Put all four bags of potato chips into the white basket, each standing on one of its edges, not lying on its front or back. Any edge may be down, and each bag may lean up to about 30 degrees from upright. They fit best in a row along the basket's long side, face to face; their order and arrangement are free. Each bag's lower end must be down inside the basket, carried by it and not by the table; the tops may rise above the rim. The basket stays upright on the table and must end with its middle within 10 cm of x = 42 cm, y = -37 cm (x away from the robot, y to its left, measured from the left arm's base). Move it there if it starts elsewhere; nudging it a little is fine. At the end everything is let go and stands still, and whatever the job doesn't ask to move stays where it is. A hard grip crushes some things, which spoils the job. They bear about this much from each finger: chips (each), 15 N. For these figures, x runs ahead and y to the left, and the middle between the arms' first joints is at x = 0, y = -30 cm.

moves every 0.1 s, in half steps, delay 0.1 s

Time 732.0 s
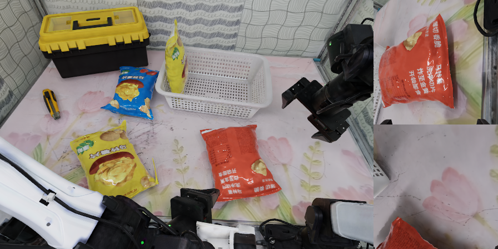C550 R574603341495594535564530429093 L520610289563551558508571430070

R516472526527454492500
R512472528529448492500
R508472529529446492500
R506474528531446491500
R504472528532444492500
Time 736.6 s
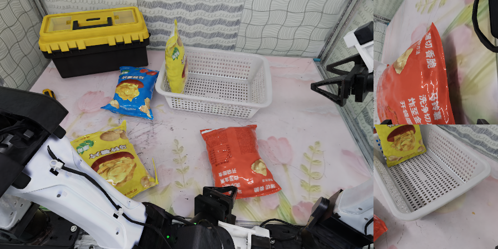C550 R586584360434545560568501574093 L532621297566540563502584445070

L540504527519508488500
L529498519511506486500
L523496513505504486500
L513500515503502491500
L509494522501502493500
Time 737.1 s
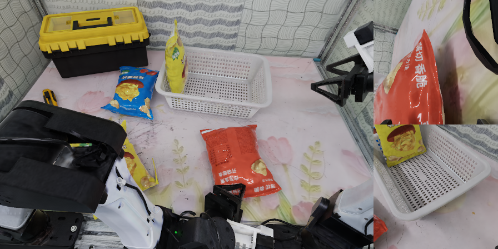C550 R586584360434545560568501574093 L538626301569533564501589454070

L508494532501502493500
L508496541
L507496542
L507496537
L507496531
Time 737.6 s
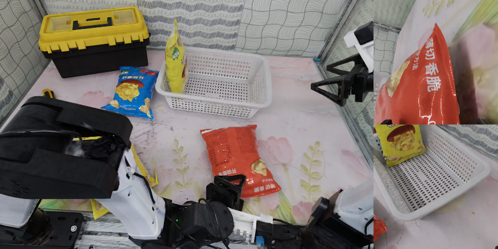C550 R586584360434545560568501574093 L539626307570531565503589454070

L505498521
L503498514
L502494510
L500492508
L499486513500500494500
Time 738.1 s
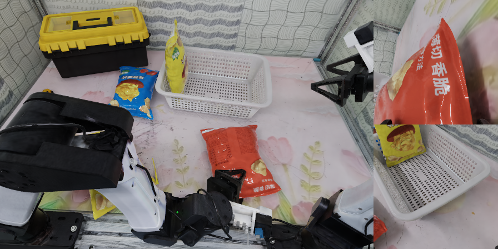C550 R586584360434545560568501574093 L540626310570531564503589454070

L498478514500498492500
L496470516500496489495
L495464517498496487495
L495456520498494484494
L494448524497492480494
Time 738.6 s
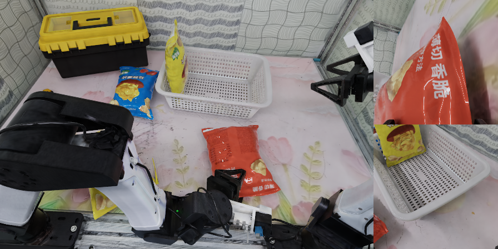C550 R586584360434545560568501574093 L540626311570531564503588454065

L492444523496492477494
L492442523496492477494
L491446521496492477494
L491448521496490477494
L489452520498490479494
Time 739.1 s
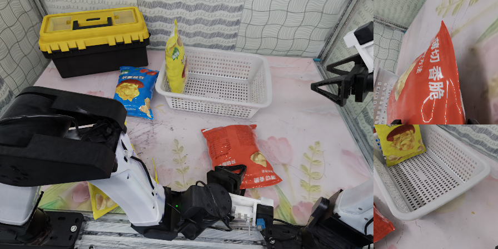C550 R586585360434545560568501573093 L540622313570528565509587452054

L491454519498490479494
L491458519498492482494
L491460516498494484494
L491464516500494486494
L489464514500494486494
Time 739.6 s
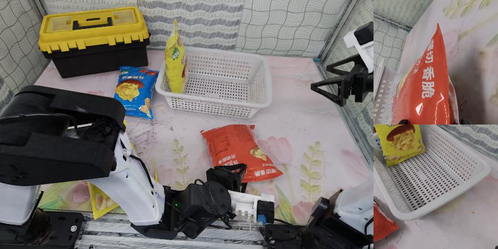C550 R586585360434545560568501573093 L540620314570526566514587452043

L489466514498494487494
L489468514498494487494
L492472512500496489494
L495484509500498492494
L497496503500498497494
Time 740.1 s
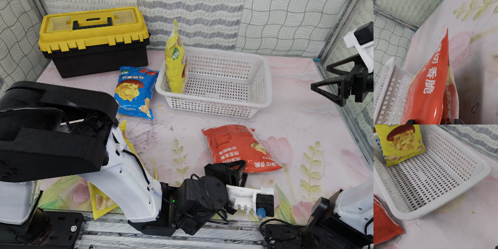C550 R586585360434545560568501573093 L539616315570522568519586452032

L500500500500500500495
hold
hold
hold
hold
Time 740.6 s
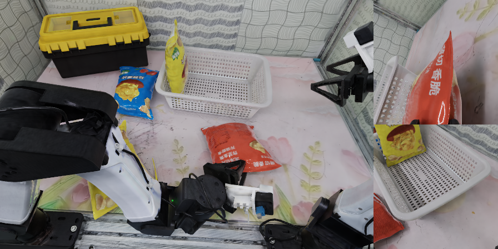C550 R586585360434545560568501573093 L539615316570521568521585452027

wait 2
L501502499499500501495
L501502499499500501495
L501500499500500500495
L504498498500500500495
L504498498500500500495
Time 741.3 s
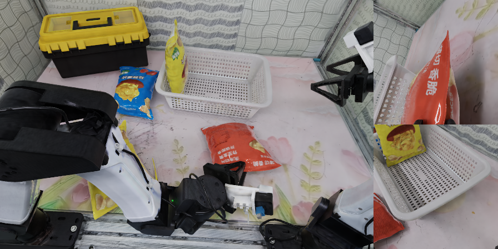C550 R586585360434545560568501573093 L539616316570522568520585452020

L504498498500500500495
L504496498500500500495
L503496500500500500495
L503496500500500500495
L503496500501500499495
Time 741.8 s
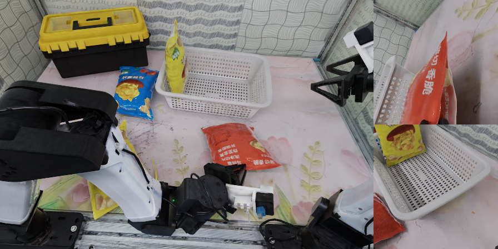C550 R586585360434545560568501573093 L539616316570523568519586452011

L503494500
L503496500
hold
hold
L501496499500502497508
hold
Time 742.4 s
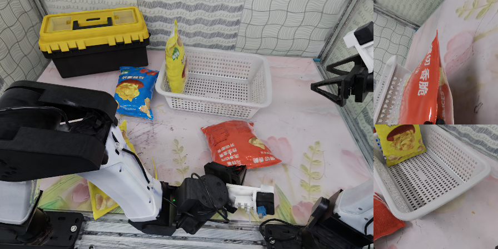C550 R586585360434545560568501573093 L539616316569522569520586452006

L501492501496502499500
L500486503490502499500
L499466504477500498500
L499452510463500495500
L499444513452500496500
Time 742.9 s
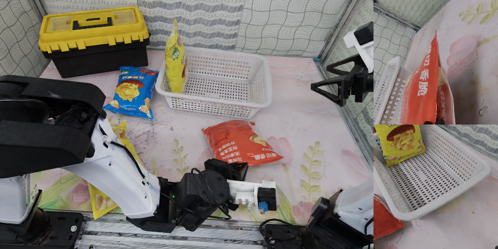C550 R586585360434545560568501573093 L539611316570523567522583448006

L496450513446502499500
L492466509444502505500
L487482505442504509500
L486490503440504512500
L486490503438504510500
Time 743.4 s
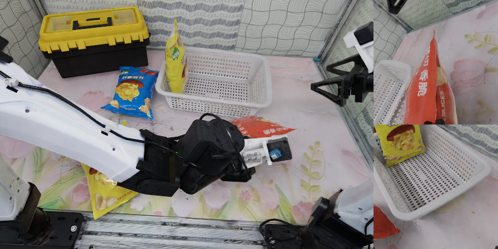C550 R586585360434545560568501573093 L541594320573536558529561426006

L486486500438504508500
L484482499439504506500
L484482496438506505500
L484482496438504505500
L486476495438504502500
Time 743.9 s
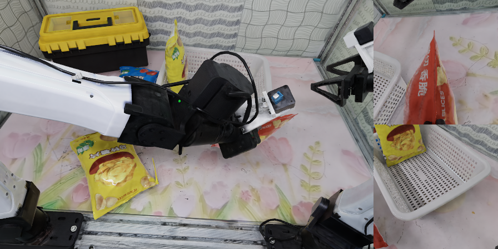C550 R586585360434545560568501573093 L541585323574552543529532410006

L486472495438504502500
L487464496439502500500
L492460500441500502500
L500472514445492506500
L511490529448482511500
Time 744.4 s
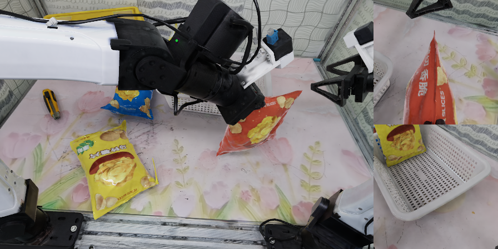C550 R586585360434545560568501573093 L540572327577558526532500405006

L521520547454472517500
L524540559457464520500
L512548539467474521500
L510536545471468514500
L513524553472464509500
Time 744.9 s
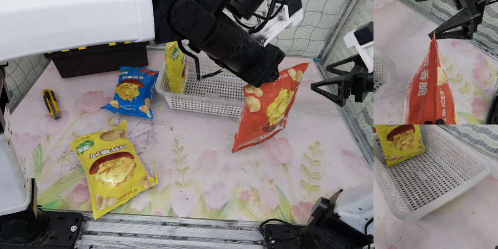C550 R586585360434545560568501573093 L546567337573563525547480414006

L522506567473456502500
L525504576474450498500
L506504572476448496500
L491500568476448496500
L465500569480450501500
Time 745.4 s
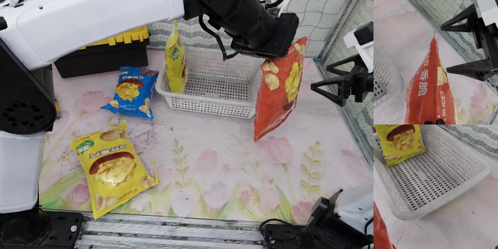C550 R586585360434545560568501573093 L552560349570562536564467431006

L447500571483452503500
L445512561487458507500
L438526560489462514500
L434532559491466519500
L425534562492466520500
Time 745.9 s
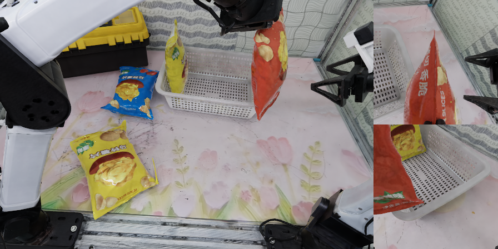C550 R586585360434545560568501573093 L543551361563560550577460451006

L445538547493474519500
L441538546495474520500
L438530546498474520500
L425522556501472520500
L439522547501476517500
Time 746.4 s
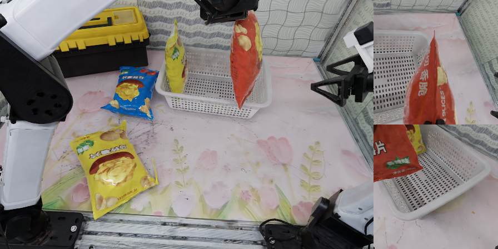C550 R586585360434545560568501573093 L532552370550564558586464464006

L438520551505474518500
L443516548508474518500
L441512551510472518500
L452512542508478515500
L457514542509478517500
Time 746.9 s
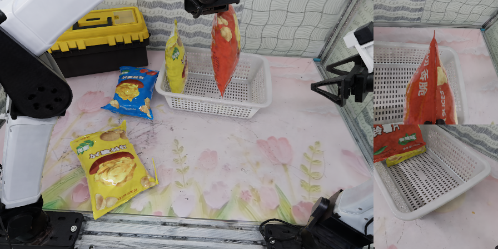C550 R586585360434545560568501573093 L523552379537564568593471476006

L469518539510482515500
L473518538510482515500
L478522537510484515500
L480524536508486515500
L484528532508488515500
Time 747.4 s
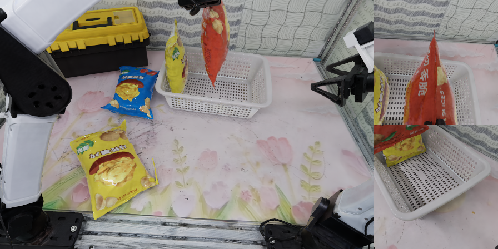C550 R586585360434545560568501573093 L518550385529560575595475483006

L487534532505488515500
L490538531505488515500
L490536531506488517500
L492540529503492517500
L495544523501494517500
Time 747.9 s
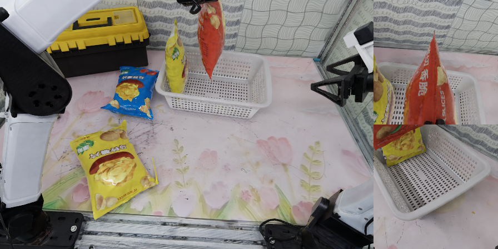C550 R586585360434545560568501573093 L516549388524556580596477487006

L496544519498496514500
L498544514498496514500
L498544514498496514500
L496540513498496514500
L498532511498496511500
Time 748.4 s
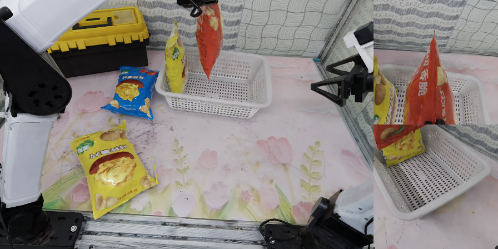C550 R586585360434545560568501573093 L516551389522555580597479488006

L497524509497498509500
L499514504
L497504500
L497498497
L497498497
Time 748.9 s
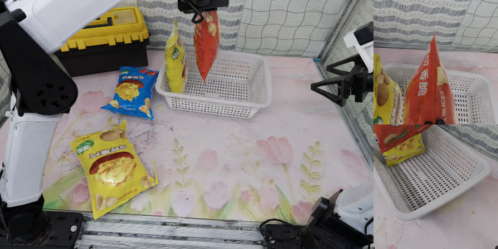C550 R586585360434545560568501573093 L516555391518557580598484489006

L498498496
L498496496
L499496499
L500494497
L501494499
L501492499
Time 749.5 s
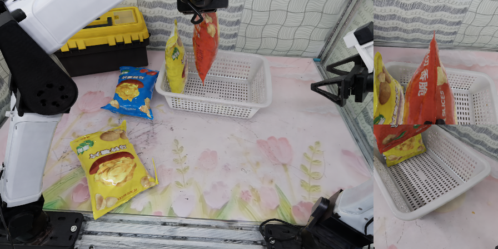C550 R586585360434545560568501573093 L516555391518558580598485489006

L500492500
L501496499
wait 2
L500506503
L500512508
L498532517
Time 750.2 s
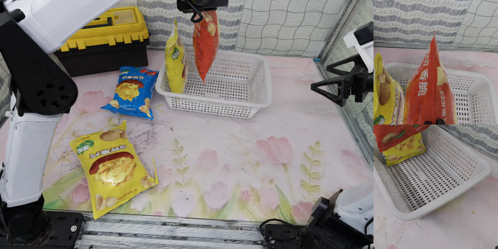C550 R586585360434545560568501573093 L516555391518558580598484489006

L492546526
L491554527500502494500
L489542526501504487500
L494522521502504480500
L496514519502506477500
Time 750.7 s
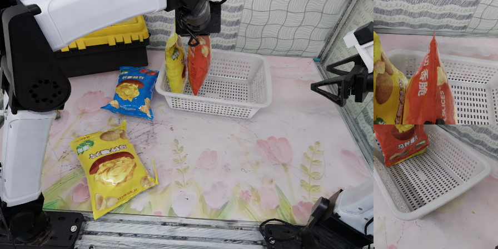C550 R586585360434545560568501573093 L513573395514563576599489492006

L501510517502504477500
L500514514502504480500
L502502510502504483500
L500500506502502486500
L499494507502502486500
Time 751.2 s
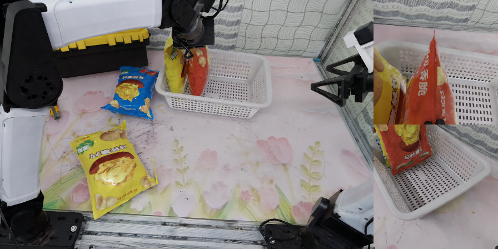C550 R586585360434545560568501573093 L512583398518565574598483491006

L499492504502502489500
L499494501501502490500
L499494501503500491500
L499498501503500491500
L499496499501500493500
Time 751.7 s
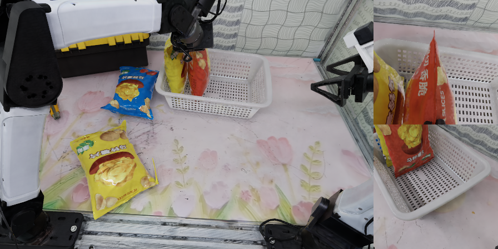C550 R586585360434545560568501573093 L512586399520564574598481490006

L497500497501500493500
L497504494
L496508493
L495510490
L497512489
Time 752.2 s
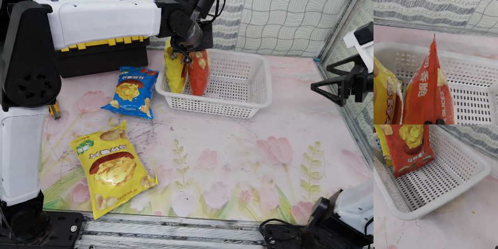C550 R586585360434545560568501573093 L513586400521562576597479490006

L497510489
L495510487494502500500
L495508487494502500500
L495508487494502500500
L495508487494502500525
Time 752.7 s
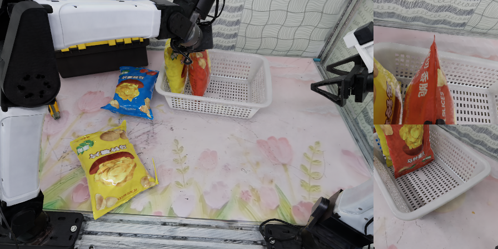C550 R586585360434545560568501573093 L513586401521561576597478490006

L495508487494502500525
L497506489494502500514
L498502493
L498498496
L500494500
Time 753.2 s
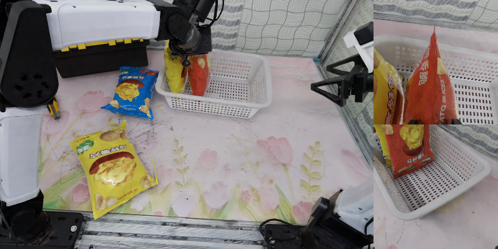C550 R586585360434545560568501573093 L512588399521564574597479490030

L500492500
L500492503
L500492503
L500492503
L500492503
L500492503
L500494503
L500494503
L500496503
L500496503
L500496503
L500496503
L500496503
L500496503
L500496503
L500496503
L501496501
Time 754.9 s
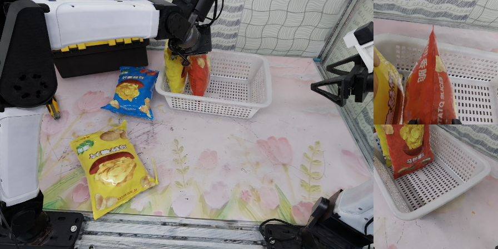C550 R586585360434545560568501573093 L512588399522564574597479490030

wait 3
R483504495503494497500 L500486497
R466506487505488494500 L500476494
R441510478510482490500 L495460490
R421508473517474485500 L491450483500502500500
R419508473519472482500 L488450478
R423510474522472480500 L474452475497510506500
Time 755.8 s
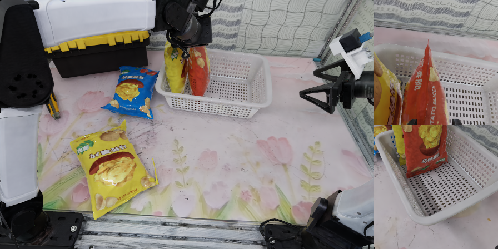C550 R577587356430545555561498579093 L512580399523561576597476490030

R426514474522472480500 L462456476497518509500
R428514474522474480500 L455462474496524510500
R431514474522474480500 L439478478495528511500
R433514475521474481500 L427502475495534514500
R433516475521474481500 L424522473492538517500
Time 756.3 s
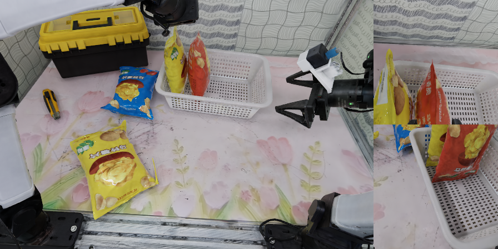C550 R560590349424547546544485589093 L502565397530557576595475482030

R434516474522474482500 L428532474493540516500
R436516475522474482500 L434528474495540511500
R437514476521476484500 L437530471496540510500
R460510490515486487500 L465526478496534507500
R461510488514486488500 L467528477499534507500
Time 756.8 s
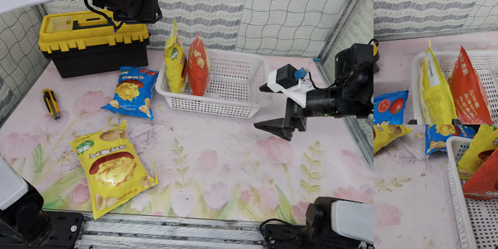C550 R545593341420549535523471593093 L482565394537560571593481468030

R457512484517484488500 L461532474499534507500
R440516473518478487500 L442540468496536507500
R458510483515486490500 L458530477499528504500
R461508488515488490500 L462528473499530504500
R457510487517486488500 L461538469499532504500
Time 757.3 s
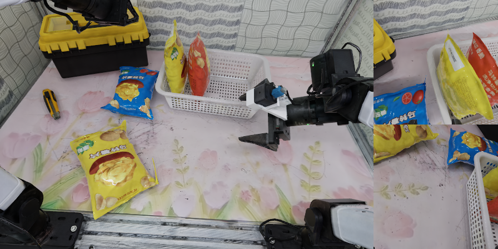C550 R535596335419552527508463593093 L469565391543560568589484457030

R441514475518480487500 L447544463499536504500
R459508486517486491500 L460538473497528503500
R463508490517488491500 L464534469499530501500
R457510487520488491500 L464540463499532501500
R440514473521480489500 L448548456499534501500
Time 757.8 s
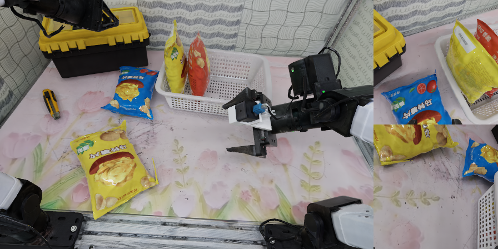C550 R526599329419555520492456590093 L456567388549558565584488447030

R459508486518488492500 L462542464497528500500
R459504491520490494500 L469542460499532499500
R453506489521488492500 L468544456500534497500
R438510472524482492500 L450552451500534497500
R456506486518490495500 L466542460498528496500
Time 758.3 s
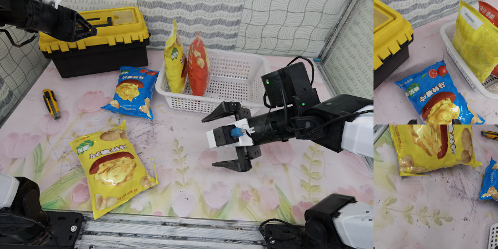C550 R516602320420559511475450583093 L442570384554557562579492439030

R457510490520492494500 L475542457501530496500
R450510486521490495500 L472544451503532494500
R436514472522482494500 L456552445504532493500
R453508486520490497500 L472544454500526492500
R455504493520494497500 L485544455501528490500
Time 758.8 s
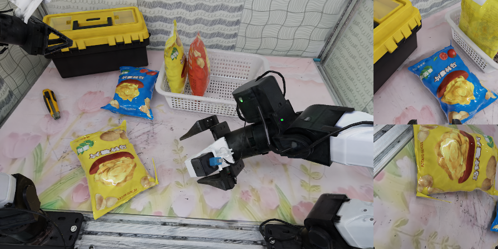C550 R506605312422563504459445573093 L428574379557554561574498433030

R455500493520494499500 L487548458501528487500
R451502484520490499500 L482554458500526486500
R454496490518492501500 L482554464497522486500
R459490497519496504500 L496548466495522485500
R465486505514498505500 L506538470494520483500
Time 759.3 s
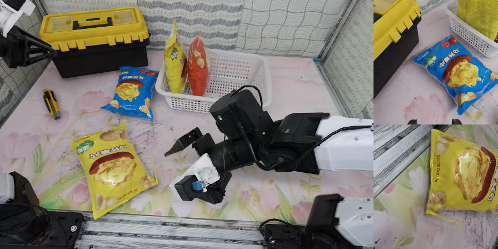C550 R500609306426567501450443565093 L420578374562552559568504426030

R465482508514500508500 L509536473494516483500
R466480509513500507500 L509532476494514480500
R465478505514498508500 L508530477494512480500
R465476505512498508500 L506532479491510480500
R465476505513498510500 L506534479491510480500
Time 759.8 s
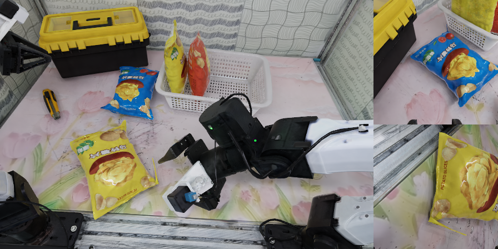C550 R497611303427569501446442561093 L417580372564550558564507423030

R465474505513498510500 L506532479491510480500
R468474508513498510500 L511528483491510480500
R472472512510500510500 L515524484489508479500
R475472515510502510500 L519520485489508479500
R475472515509502511500 L519518488489506479500
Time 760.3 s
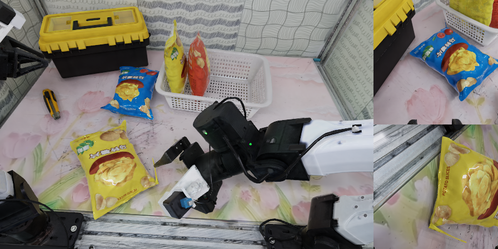C550 R496612302428569501444441559093 L415582370565550557562508422030

R476472513509500511500 L518518490489506479500
R476472513509500511500 L517518491489504479500
R481476512507500510500 L515516490490504482500
R487484507506500505500 L511510491494502486500
R494494503 L508504494497502492500
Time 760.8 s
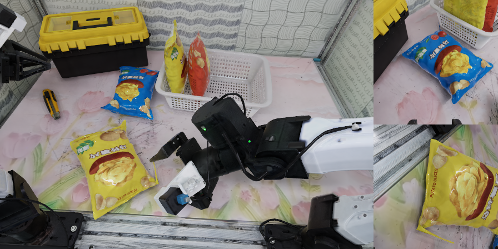C550 R493609304425566503447438558093 L417584369570547554561501420030

L503502497
hold
hold
hold
hold
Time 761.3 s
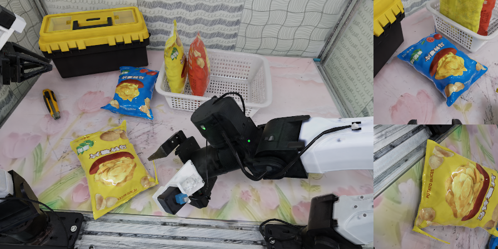C550 R493608304425566504447436557093 L418584369572545553560499420030

hold
R481512496504500504500
R463524495510498510500
R440538493517498514500
R433548495522500518500
R446534502519502518500
R442524506522504523500
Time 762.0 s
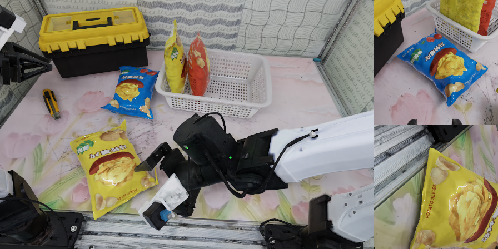C550 R484616301423563505447431550093 L418584369572545553560499420030

R434518509525502529500
R444516505521502525500
R453522506519502521500
R454516508519502523500
R463524510515502519500
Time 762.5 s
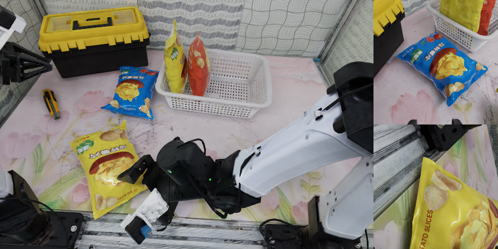C550 R473623301417555511454421541093 L418584369572545553560499420030

R476526511509502514500
R485508513506502511500
R495510511
R495512517
R491512524
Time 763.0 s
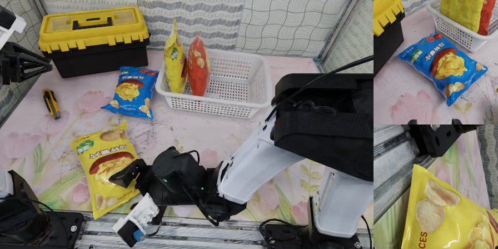C550 R467626302413547513460416536093 L418584369572545553560499420030

R485514530
R484514532
R488514527497500494500
R491516519497498494500
R498516514497498494500
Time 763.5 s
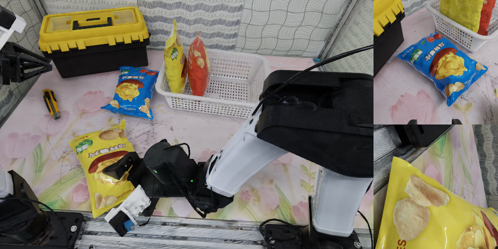C550 R462626307412546515462415536093 L418584369572545553560499420030

R503516508497498494500
R506512505
R509508505497500497500
R509500508496502502500
R507492513496504504500
